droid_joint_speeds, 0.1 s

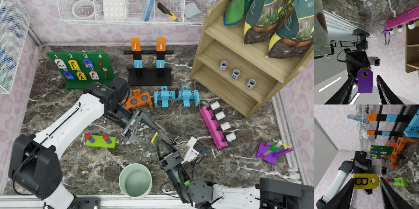R joints 78 84 17 77 48 79, 194 -11 218, 87 48 11, 12 1 -99, 56. L joints -28 104 81 -71 71 -80, 209 12 215, -46 -83 -32, 85 -52 10, 46. Camera 21 -1 896, 40 -1 -91, 0 -100 1

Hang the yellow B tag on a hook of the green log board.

[0.00, 0.00, 0.00, 0.00, 0.00, 0.00, 0.46, 0.06, -0.01, 0.01, -0.16, -0.02, 0.20, 0.51]
